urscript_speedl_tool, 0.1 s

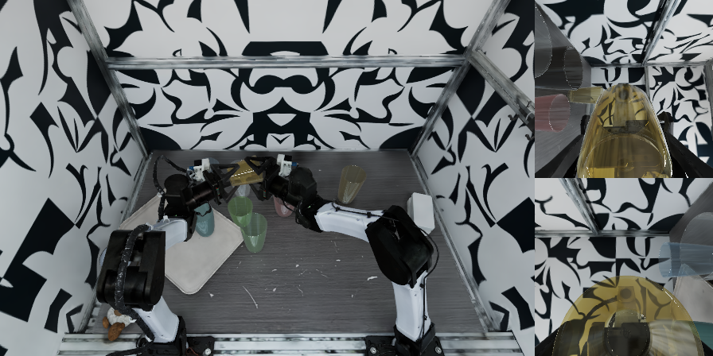R -50 658 560, -82 0 58, 0 100 1, 89. L -91 663 545, 81 -1 58, 0 -100 -1, 70. Camera 894, 0 78 63, 100 0 0

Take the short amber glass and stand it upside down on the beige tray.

speedl(in_tool([0.011, 0.003, -0.143, 0.00, 0.00, 0.00]), a=5) # right
rq_move(0) # right
speedl(in_tool([0.037, 0.000, -0.036, 0.05, 0.06, 0.19]), a=5) # left
rq_move(131) # left
